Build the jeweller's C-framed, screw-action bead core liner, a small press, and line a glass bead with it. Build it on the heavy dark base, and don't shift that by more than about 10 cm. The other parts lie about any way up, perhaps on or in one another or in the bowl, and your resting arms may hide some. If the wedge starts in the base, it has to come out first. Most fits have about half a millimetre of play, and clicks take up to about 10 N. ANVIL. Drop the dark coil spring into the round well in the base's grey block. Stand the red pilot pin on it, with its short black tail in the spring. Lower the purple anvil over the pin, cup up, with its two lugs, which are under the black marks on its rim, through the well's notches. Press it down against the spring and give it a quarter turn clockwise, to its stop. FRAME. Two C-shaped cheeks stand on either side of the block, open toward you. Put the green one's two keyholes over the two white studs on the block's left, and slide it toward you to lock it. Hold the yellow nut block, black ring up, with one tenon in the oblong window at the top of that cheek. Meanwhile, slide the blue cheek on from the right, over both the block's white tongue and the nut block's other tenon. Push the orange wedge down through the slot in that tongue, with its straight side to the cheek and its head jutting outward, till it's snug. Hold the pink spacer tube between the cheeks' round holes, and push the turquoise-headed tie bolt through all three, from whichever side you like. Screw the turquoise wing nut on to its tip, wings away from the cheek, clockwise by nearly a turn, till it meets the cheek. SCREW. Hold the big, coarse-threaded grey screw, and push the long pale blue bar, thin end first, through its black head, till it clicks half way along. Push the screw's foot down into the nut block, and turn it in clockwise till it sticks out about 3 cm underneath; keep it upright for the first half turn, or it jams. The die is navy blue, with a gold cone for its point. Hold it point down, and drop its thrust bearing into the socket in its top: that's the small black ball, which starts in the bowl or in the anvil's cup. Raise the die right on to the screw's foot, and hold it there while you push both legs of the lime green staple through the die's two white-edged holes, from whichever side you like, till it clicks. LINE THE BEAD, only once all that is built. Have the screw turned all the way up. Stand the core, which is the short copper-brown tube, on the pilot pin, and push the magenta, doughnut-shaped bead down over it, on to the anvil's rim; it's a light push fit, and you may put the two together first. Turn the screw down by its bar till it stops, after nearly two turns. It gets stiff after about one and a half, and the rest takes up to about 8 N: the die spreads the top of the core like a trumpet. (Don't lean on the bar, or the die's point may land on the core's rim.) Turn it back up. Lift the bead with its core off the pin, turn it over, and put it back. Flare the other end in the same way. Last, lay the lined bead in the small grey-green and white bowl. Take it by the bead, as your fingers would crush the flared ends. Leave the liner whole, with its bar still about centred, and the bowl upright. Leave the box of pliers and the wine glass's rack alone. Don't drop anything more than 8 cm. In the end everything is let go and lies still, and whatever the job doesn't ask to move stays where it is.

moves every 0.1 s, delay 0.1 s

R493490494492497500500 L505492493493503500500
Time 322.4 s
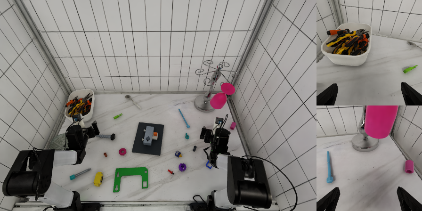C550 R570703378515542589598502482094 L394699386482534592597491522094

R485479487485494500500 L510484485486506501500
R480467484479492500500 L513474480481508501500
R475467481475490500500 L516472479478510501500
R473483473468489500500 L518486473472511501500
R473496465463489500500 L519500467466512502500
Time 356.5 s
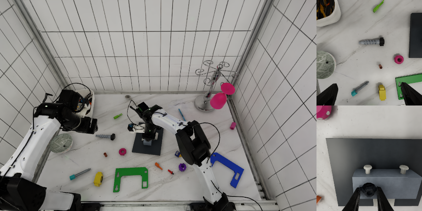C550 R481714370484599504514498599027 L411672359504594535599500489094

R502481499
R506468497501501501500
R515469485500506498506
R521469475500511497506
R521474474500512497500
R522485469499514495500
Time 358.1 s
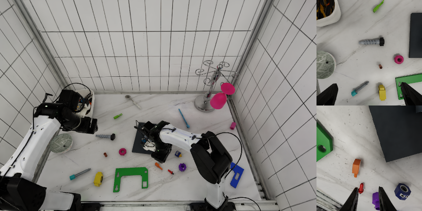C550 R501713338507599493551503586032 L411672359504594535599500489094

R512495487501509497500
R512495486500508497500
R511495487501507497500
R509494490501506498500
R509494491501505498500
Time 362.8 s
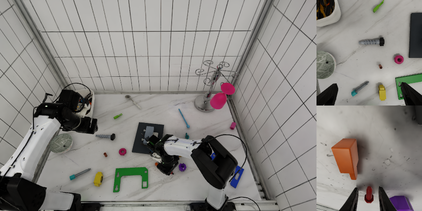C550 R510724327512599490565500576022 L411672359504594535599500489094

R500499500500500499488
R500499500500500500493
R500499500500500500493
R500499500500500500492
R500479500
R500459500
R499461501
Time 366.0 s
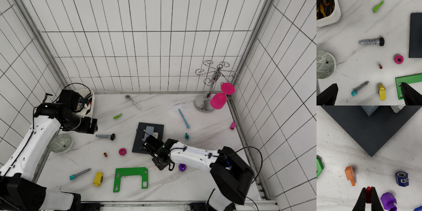C550 R502712338500595532579480558008 L411672359504594535599500489094

R483492529528515512492
R483491529529515512492
R483490530529515512492
R484490529529515512492
R485493528529515512492
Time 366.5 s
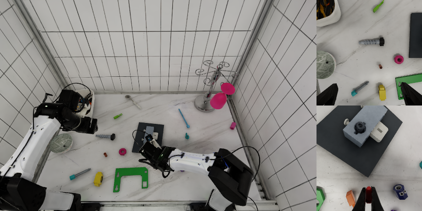C550 R495710346496581559588475540008 L411672359504594535599500489094

R486495527528515511492
R486494527528515512492
R486491527529515513492
R487489526529515513492
R487489524529515513492
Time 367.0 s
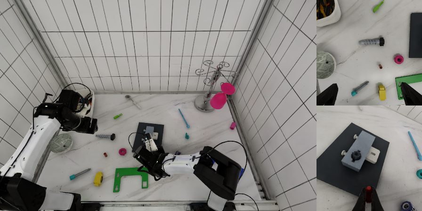C550 R490710354499560580595475520008 L411672359504594535599500489094

R488488523530515513492
R488487522530515514492
R488485522530515515492
R492484515523511512492
R491482514522510512492
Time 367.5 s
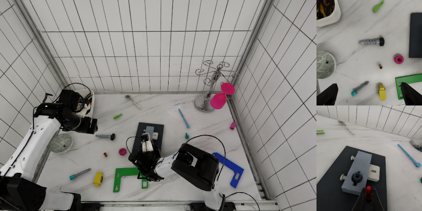C550 R485711362507535594598480500008 L411672359504594535599500489094

R491480512521510512492
R491485512520510511492
R495490507515508509492
R497490505514507509492
R497490505513506509492
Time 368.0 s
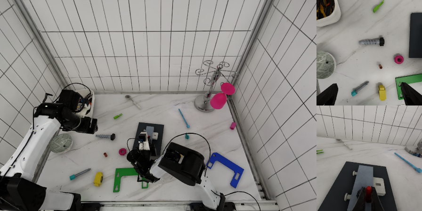C550 R481708367512517598599488490008 L411672359504594535599500489094

R497493506514507508492
R498495505513507508492
R499494505512507508492
R502493502509505507492
R504494500507504506492
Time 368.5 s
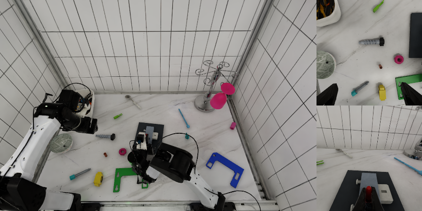C550 R478707370516505599599495484008 L411672359504594535599500489094

R505497498505503505492
R505501498503502504492
R504503499502502503492
R504504499501502503492
R504504499501501503492
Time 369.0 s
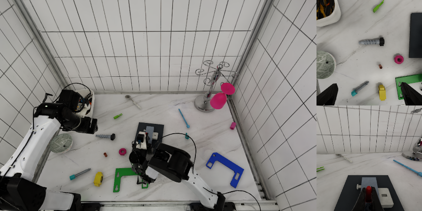C550 R478705370518501598598498482008 L411672359504594535599500489094

R502503499
R502502499
R501502499
R501502499
R501502499
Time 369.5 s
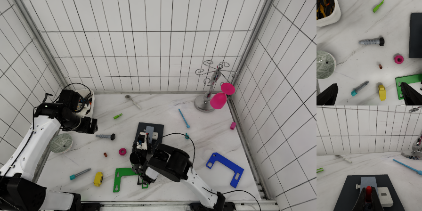C550 R479705370519500598598501481008 L411672359504594535599500489094

R501502500
R501502500
hold
hold
hold
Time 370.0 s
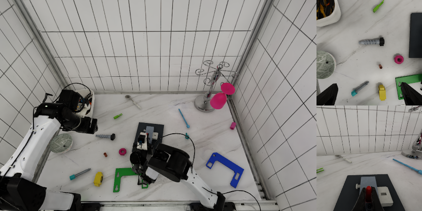C550 R479705370519501598598502481008 L411672359504594535599500489094

hold
R500503500
R500507500497500500492
R501511500495501500492
R501510500495501500492
R501504500497501501492
R500496501
R500492501
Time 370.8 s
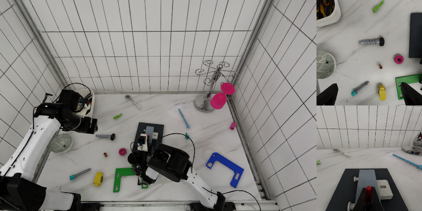C550 R480711370519505598598499481008 L411672359504594535599500489094

R499491501
R499490500
R499491500
R499493501
R500494501
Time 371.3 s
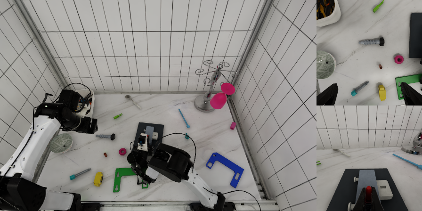C550 R480710370520506598598499480008 L411672359504594535599500489094

R500494501
R499495500
R499496500
R499498500
R500498501
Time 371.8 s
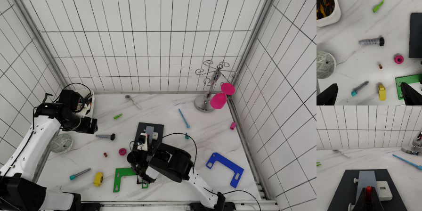C550 R480709370520506598598499480008 L411672359504594535599500489094

R499498501
R499498501
hold
hold
hold
hold
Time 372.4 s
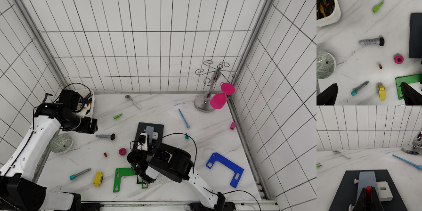C550 R479709370520506598598501480008 L411672359504594535599500489094

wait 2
R500504500
R500507500
R500508500
R500508500
R501510499
R501510499
R501511499
